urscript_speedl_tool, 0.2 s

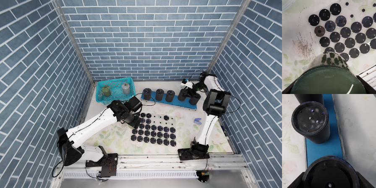R 362 749 620, -57 80 20, 36 2 93, 69. L -59 682 333, 16 95 26, 85 1 -53, 78. Camera 883, -1 78 63, 100 1 0

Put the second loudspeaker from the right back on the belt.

speedl(in_tool([-0.004, 0.000, 0.004, 0.00, 0.00, 0.00]), a=5) # right
rq_move(92) # right
speedl(in_tool([0.000, 0.000, 0.000, 0.00, 0.00, 0.00]), a=5) # left
rq_move(67) # left
